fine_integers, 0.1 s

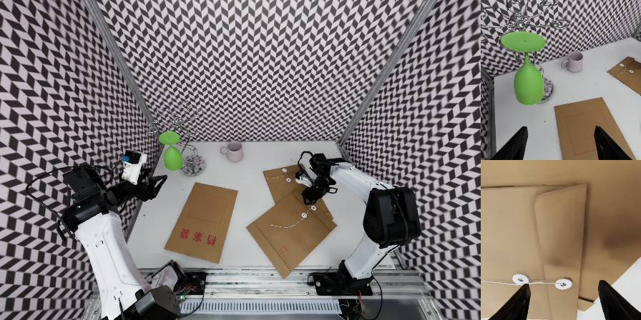R 321 -258 54, -5 3 -100, 60 -80 -6, 68. L 281 359 317, 82 -38 -44, -42 -91 1, 68. Camera -42 66 798, 63 1 -78, 0 -100 -1
32123,-25833,5356,-29366,-9717,531,6773,28116,35871,31692,24240,-5192,15134,6802

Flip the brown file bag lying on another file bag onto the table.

31813,-25682,3659,-29353,-9463,542,6843,28105,35860,31682,24227,-5190,15126,6832
